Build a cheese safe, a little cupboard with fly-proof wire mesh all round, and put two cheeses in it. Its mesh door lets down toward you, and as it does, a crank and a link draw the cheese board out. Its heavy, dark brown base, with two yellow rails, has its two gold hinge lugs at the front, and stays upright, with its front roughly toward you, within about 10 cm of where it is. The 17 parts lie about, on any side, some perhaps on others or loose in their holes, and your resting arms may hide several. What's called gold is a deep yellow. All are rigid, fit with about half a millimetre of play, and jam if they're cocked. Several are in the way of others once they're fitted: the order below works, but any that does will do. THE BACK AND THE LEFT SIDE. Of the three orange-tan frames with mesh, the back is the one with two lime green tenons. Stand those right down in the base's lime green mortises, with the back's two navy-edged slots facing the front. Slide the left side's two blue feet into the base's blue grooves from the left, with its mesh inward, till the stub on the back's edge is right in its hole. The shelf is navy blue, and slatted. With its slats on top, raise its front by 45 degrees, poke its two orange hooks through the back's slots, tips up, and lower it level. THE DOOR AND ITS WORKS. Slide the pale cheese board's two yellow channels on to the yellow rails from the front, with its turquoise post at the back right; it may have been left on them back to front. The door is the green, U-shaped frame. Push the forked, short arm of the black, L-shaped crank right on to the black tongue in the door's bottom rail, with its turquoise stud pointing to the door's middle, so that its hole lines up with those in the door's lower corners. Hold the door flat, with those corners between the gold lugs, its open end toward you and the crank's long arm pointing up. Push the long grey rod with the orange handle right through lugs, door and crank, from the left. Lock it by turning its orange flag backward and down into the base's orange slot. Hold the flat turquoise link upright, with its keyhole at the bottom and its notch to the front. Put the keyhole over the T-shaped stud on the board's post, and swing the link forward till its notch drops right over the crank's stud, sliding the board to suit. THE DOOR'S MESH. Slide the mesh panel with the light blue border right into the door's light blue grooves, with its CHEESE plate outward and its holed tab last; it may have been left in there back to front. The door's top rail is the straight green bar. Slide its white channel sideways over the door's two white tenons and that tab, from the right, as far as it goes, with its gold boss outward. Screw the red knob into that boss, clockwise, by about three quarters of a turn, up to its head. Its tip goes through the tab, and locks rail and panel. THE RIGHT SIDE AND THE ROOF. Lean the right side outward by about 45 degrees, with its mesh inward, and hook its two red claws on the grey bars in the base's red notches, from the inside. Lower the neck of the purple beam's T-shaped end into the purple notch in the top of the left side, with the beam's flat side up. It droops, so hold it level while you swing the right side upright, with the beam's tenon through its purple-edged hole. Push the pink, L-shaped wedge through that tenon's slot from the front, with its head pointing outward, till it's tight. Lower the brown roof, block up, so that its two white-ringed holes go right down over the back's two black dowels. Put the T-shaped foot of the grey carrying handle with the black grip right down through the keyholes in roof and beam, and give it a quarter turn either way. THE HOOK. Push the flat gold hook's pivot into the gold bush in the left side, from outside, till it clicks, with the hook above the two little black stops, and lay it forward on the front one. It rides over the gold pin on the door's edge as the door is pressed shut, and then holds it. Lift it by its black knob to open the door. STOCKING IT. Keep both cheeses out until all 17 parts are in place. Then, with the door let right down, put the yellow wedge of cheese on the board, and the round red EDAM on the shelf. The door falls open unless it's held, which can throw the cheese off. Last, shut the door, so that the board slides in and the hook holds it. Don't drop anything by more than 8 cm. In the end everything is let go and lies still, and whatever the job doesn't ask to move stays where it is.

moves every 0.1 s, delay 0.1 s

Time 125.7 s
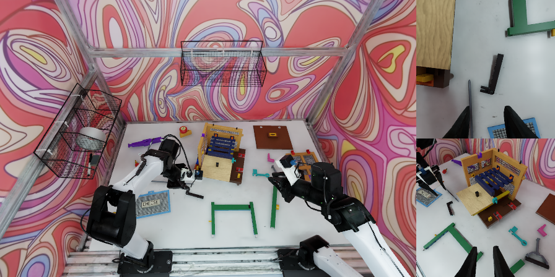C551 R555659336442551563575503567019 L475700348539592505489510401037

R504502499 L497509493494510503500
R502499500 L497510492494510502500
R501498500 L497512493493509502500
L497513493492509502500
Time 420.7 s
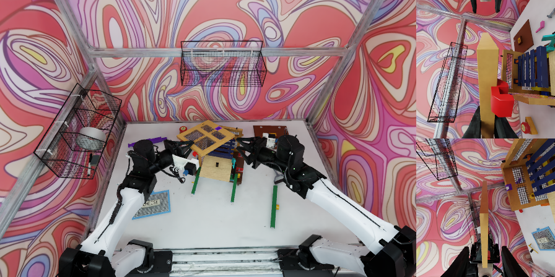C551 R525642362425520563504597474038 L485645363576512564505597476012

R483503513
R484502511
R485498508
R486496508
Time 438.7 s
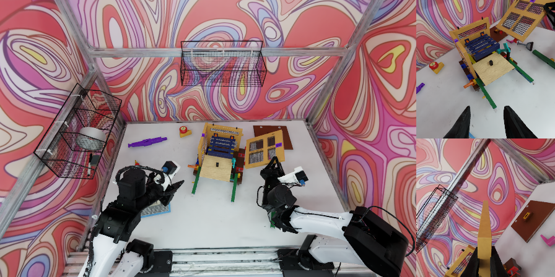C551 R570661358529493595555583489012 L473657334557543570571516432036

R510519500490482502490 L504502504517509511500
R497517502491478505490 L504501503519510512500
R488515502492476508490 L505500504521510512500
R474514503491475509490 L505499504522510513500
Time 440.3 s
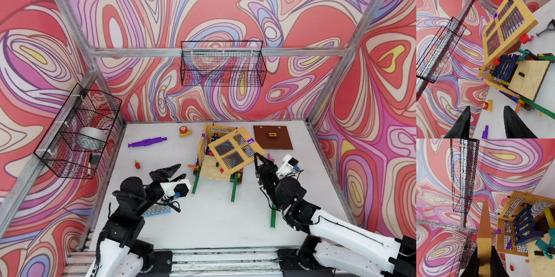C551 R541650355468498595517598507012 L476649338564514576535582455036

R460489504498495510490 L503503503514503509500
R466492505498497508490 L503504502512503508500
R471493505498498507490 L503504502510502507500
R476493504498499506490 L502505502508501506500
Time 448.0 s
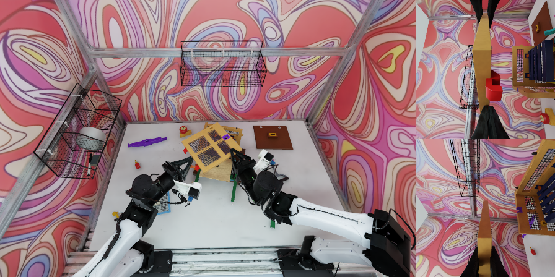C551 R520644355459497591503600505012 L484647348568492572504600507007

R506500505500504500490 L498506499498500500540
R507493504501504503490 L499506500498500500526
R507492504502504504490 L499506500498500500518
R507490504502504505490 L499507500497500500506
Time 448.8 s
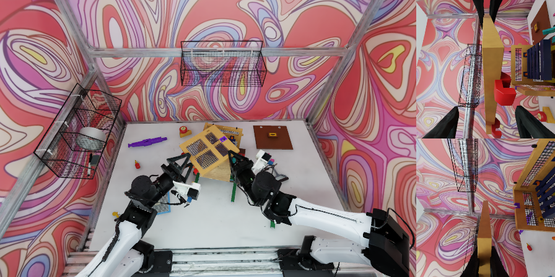C551 R518645354456497590505600505012 L483648348568493573505600506064

R508499504500504500490
R505500503
R503500501
hold
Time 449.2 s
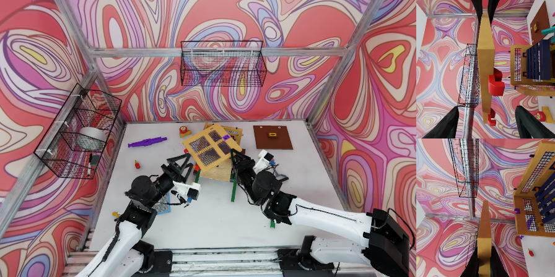C551 R521645356460497592504600505012 L483648348568493573505600505064

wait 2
L504499502
L508498504501501500500
L509496507
L510493508
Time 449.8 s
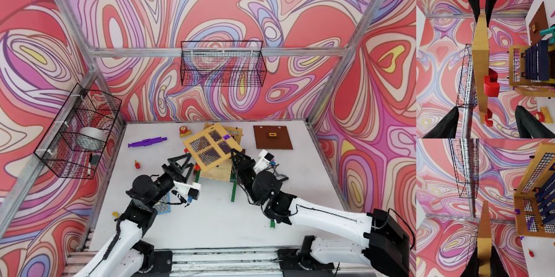C551 R521645356460497592504600505012 L484650348568494573504600504064

L506487506504500499500
L504481506506499498500
L503477507507498498500
L504478507506498498500
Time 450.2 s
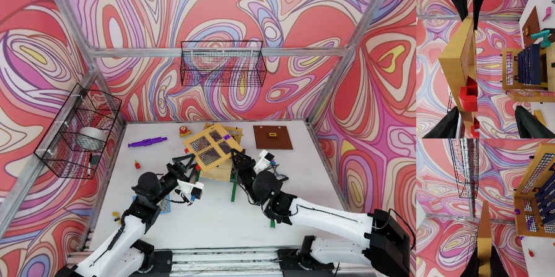C551 R521645356460497592504600505012 L486653350570498572503600500064

L505479507506498498500
L505480508506498498500
L505481508506498498500
L503480506506498498500
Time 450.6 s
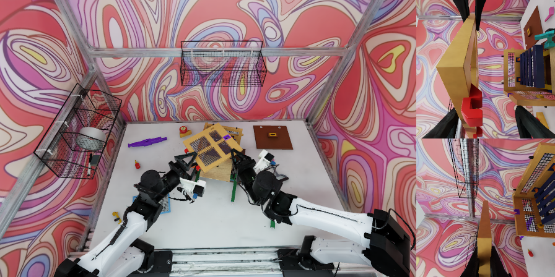C551 R521645356460497592504600505012 L489653352570498572503600500064

L501480504506498498500
L500479503506498498500
L500481503506498499500
L500482503505498499500
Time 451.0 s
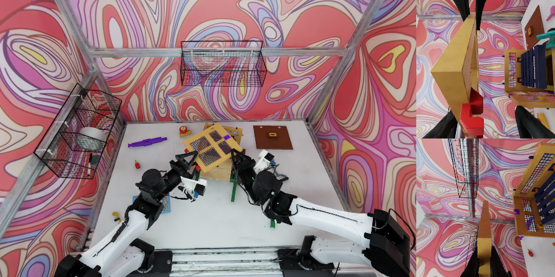C551 R521645356460497592504600505012 L489652353570497572503600501064

L500482503505498499500
L499485502504499499500
L499492501503499500500
L499498500
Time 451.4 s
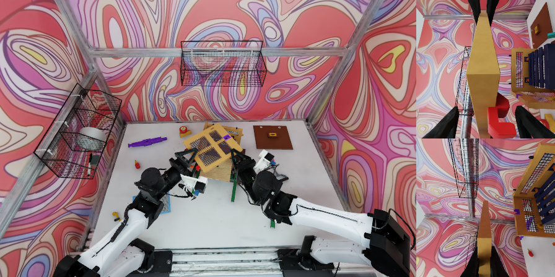C551 R521645356460497592504600505012 L489648353569493572505600505064

hold
hold
hold
L500500500500500500460
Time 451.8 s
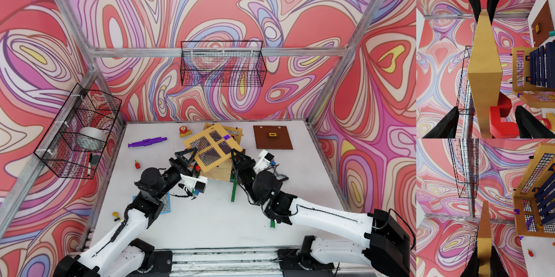C551 R521645356460497592504600505012 L489648353568493573504600505064

L500500500500500500460
L500500500500500500460
L500500500500500500475
L500500500500500500487
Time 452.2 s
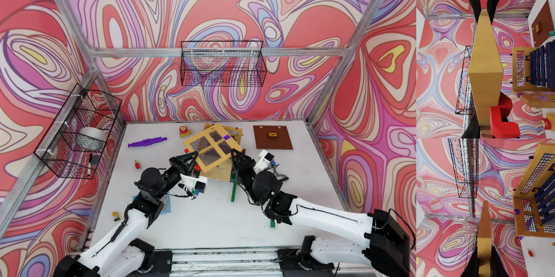C551 R521645356460497592504600505012 L489648353568493573504600506013

L500500500500500500489
L500500500500500500489
L500500500500500500489
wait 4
R499500500500500501535
R499499500500500501535
R500502502499494499525
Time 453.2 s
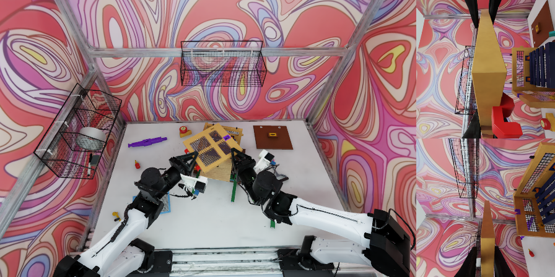C551 R521643356460495592501600506045 L489649353568495573503600504012

R501509504498488495500 L500497499
R500512504497483494500 L500496499
R498515502496480493500 L501497499
R495519500495478492500 L501499499
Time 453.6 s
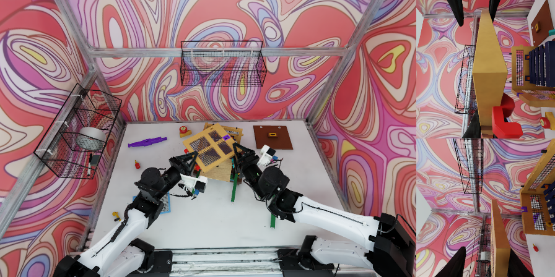C551 R522641357451494587500600507046 L488648354568494573504600505012

R493522499494477491500
R492523497495482492500
R490523494495487493500
R490522494495492493500
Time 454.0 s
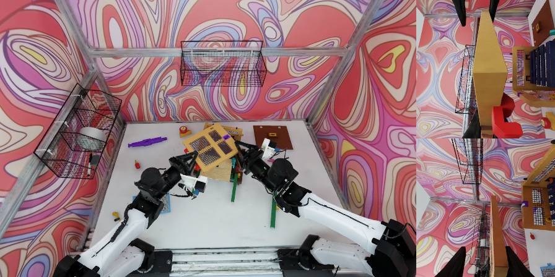C551 R523641359437495578501600507046 L488648354568493573504600505012

R494522496495496494500
R497522499495498494500
R498521500495499494500
R499520500495500494500
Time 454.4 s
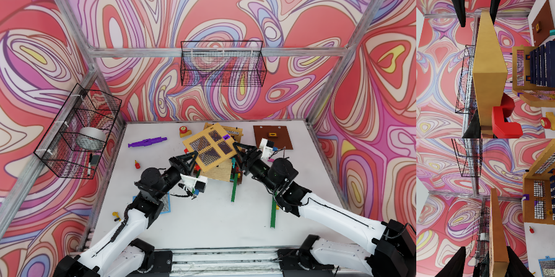C551 R521642357433496575502600507046 L488648354568493573504600505012

R499517500496500495500
R500512501498501496500
R500506501
R500502501
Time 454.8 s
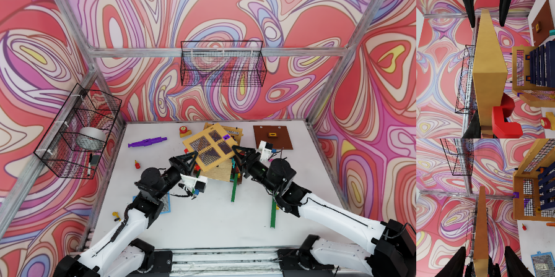C551 R521647357433502574506600503046 L489648354568493573504600505012

hold
hold
R499501501500500501500
R498502502
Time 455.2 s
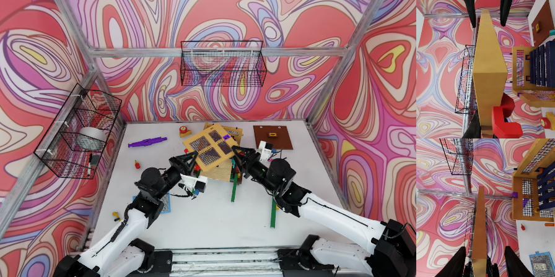C551 R521647357433503574507600503046 L489648354568493573504600505012

R499501502501500501460
R500498501501500502460
R500497501501500502476 L500497499
R500500501500500500489 L499494499
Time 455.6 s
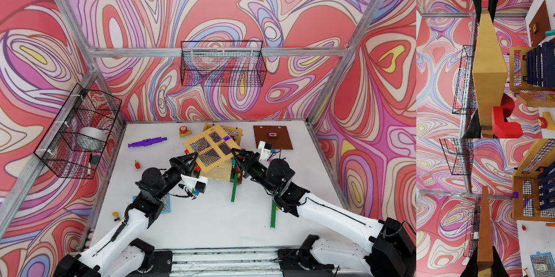C551 R521647357433501574506600503012 L489649354568495573504600504012

R500502501500500499489 L500495499
R501503501500500499490 L500496499
R500503501 L500496499
R500503501 L500496499
R500503500 L499496499
R500503500 L500496499
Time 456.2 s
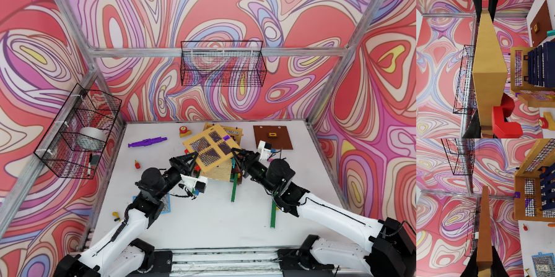C551 R521646357433500574505600504012 L489649354568494573504600504012

R500503500 L500497499
R500503500 L500497500
R500503500 L500497500
R500504500 L500497500
R500504500 L500497500
R500503500 L500497500
R500503500 L500498500
R500503500 L500498500
R500503500 L500498500
R500503500 L500498500
R500503500 L500498500
R500503500 L500498500
R500503500 L500498500
R500503500 L500498500
R500503500 L500498500
R500503500 L500498500
R500503500 L500498500
R500503500 L500498500
R500503500 L501498500
R500503500 L501498500
R500503500 L501498499
R500503500 L500498500501500500534
R500503500 L500498500501500500534
L500498500501500500525
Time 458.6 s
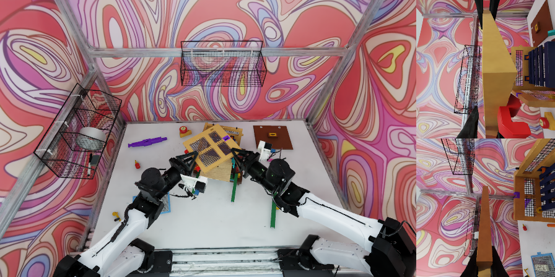C551 R521649357433503574508600503012 L489648353568493573504600505044

R500494500
R500494500
R500494500
R500494500
R500494500
R500494500
R500494500
R500494500
R500494500
R500495500
R500495500
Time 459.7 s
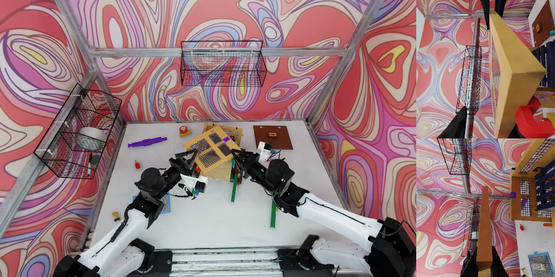C551 R521648357433503574507600503012 L489648353568493573504600506045

R500496500 L500502500
R500496500 L500502500
R500496500 L500503501
R500496500 L500503501
R500496500 L500503500
R500497500 L500503501
R500496500 L500503501
R500497500 L500503501
R500497500 L500503500
R500497500 L500503500
R500497500 L500503500
R500497500 L500503500
R500497500 L500503500
R500497500 L500503500
R500497500 L500503500
R500497500 L500503500
R500497500 L500503500
R511495495502503498490 L489504490498500500500
R522492489503507496490 L478506480497500499500
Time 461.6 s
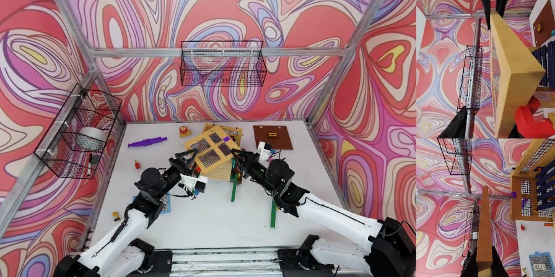C551 R521648357433502574507600503012 L489647353568492573504600507045

R531491485504510493490 L471509471496500499500
R543499489504517489490 L473517475488499497500
R549511495503521485490 L481528482478500495500
R550516500503523484490 L492542491468502494500
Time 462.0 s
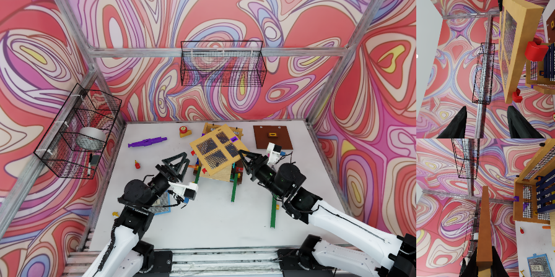C551 R530645352440503580515599507012 L479638342566481573512598515045

R551513503504523484490 L496550499462502493500
R550510505505523484490 L498546500462501492500
R549510507506523485490 L497538499464500491500
R547512509506523485490 L497531497466499490500
